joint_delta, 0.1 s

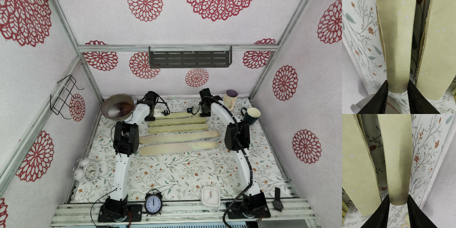R joints 14 150 137 -54 5 -80, 587 -166 43, 44 2 -90, 89 6 44, 35. L joints -13 142 122 -47 -9 76, 562 192 39, 43 5 -90, -90 -2 -43, 35. Camera -119 70 892, 63 -2 -77, -3 -100 0

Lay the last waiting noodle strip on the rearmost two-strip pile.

R493509497537500499490 L506518515536512501489
